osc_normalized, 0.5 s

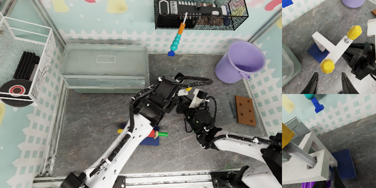R 394 -72 116, 94 25 -21, 13 -87 -47, 9. L 361 13 203, 51 -49 -71, -69 -72 0, 36. Camera 127 179 750, 40 -8 -91, -4 -100 7

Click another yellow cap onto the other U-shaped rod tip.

[-0.004, -0.002, 0.001, -0.002, -0.005, -0.009, 1.00, -0.217, 0.211, -0.126, -0.345, -0.356, -0.009, 0.22]
